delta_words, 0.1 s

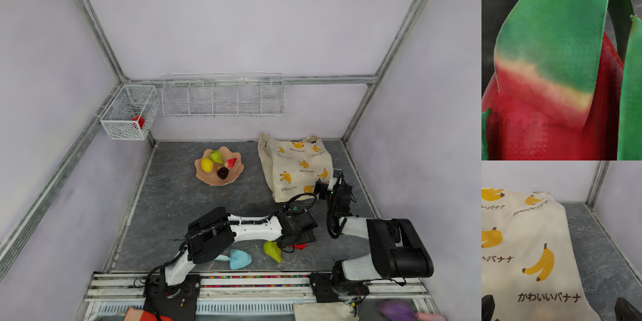R 395 765 500, 26 31 91, 96 -11 -24, 96. L 227 839 281, 43 89 17, 89 -45 8, 96. Camera 882, -1 77 64, 100 1 0

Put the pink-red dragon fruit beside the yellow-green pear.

R right 0 tipaway 0 L right 2 up 6 away 1 tipright 1 open 1
